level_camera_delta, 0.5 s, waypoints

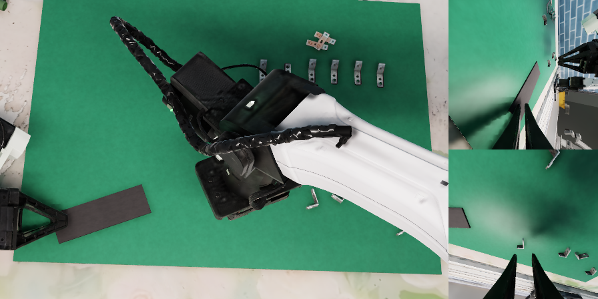R 80 800 219, 0 100 0, 92 0 40, 23. L -142 835 192, 85 52 11, 53 -83 -17, 6. Camera 854, 7 94 32, 100 -7 0

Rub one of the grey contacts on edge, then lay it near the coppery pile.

R495533502499495499501 L500504495497500501501
